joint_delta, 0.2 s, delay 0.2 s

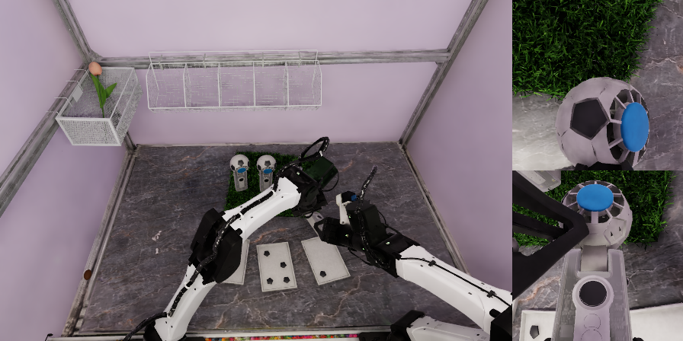R joints 28 67 36 -11 -5 36, 292 -136 115, 61 42 -67, 6 -87 -49, 47. L joints -50 133 125 -59 -7 -62, 369 -102 112, 34 -22 -91, 18 -94 29, 18. Camera -120 67 878, 64 -1 -77, -2 -100 -1

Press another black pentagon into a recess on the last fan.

R496499497512489495455 L498489488500492500494
